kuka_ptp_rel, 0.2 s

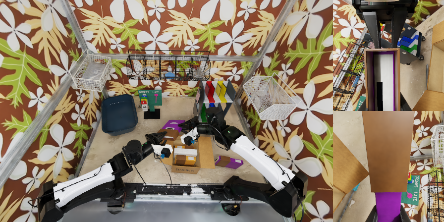R joints 33 68 60 -23 -32 -90, 252 -32 281, 31 84 -44, 43 28 86, 22. L joints -55 44 29 12 -7 60, 204 49 278, 67 -74 -7, -42 -29 -86, 26. Camera -130 44 880, 63 0 -77, 1 -100 1

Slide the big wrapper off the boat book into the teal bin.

R: PTP_REL {A1 -0.03, A2 -0.05, A3 0.05, A4 -0.10, A5 -0.04, A6 -0.02}
R: GRIP(0.0)
L: PTP_REL {A1 -1.55, A2 -2.41, A3 0.01, A4 -2.50, A5 -1.56, A6 -0.04}
L: GRIP(21.4)
